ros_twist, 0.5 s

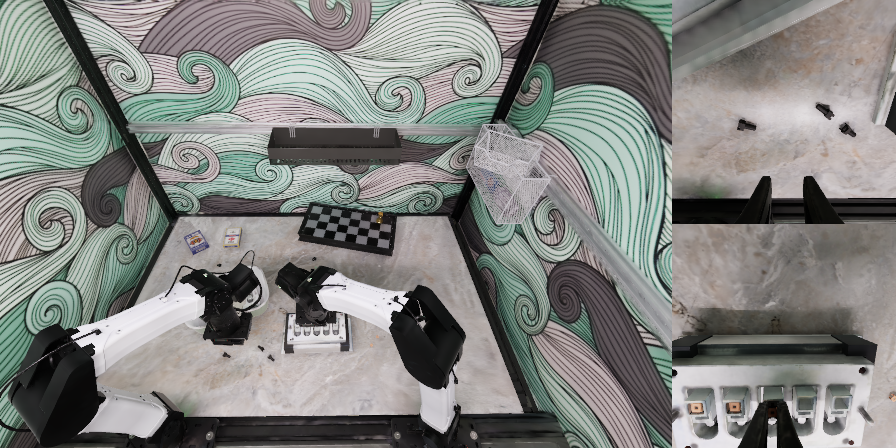R 257 -21 86, 23 2 -97, 3 -100 -1, 7. L 190 182 96, -1 0 -100, 0 -100 0, 23. Camera -123 -65 854, 69 -1 -72, 0 -100 1

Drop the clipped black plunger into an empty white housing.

right_twist: {linear: {x: -0.002, y: -0.001, z: -0.002}, angular: {x: 0.01, y: 0.00, z: 0.01}}
right_gripper: {position: 0.020}
left_twist: {linear: {x: 0.006, y: 0.027, z: 0.019}, angular: {x: 0.15, y: -0.20, z: 0.34}}
left_gripper: {position: 0.023}
